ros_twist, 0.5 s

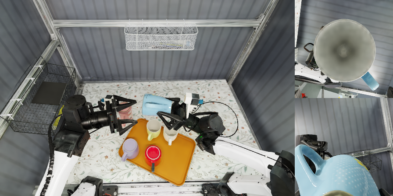R 228 2 400, 26 86 43, 96 -19 -20, 74. L 196 109 409, 26 -96 -8, 23 -2 97, 97. Camera -118 60 882, 63 -1 -78, -2 -100 -1

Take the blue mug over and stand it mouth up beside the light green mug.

right_twist: {linear: {x: -0.003, y: -0.001, z: 0.005}, angular: {x: 0.00, y: 0.00, z: 0.00}}
right_gripper: {position: 0.033}
left_twist: {linear: {x: 0.037, y: -0.040, z: 0.006}, angular: {x: -0.02, y: -0.04, z: 0.06}}
left_gripper: {position: 0.097}
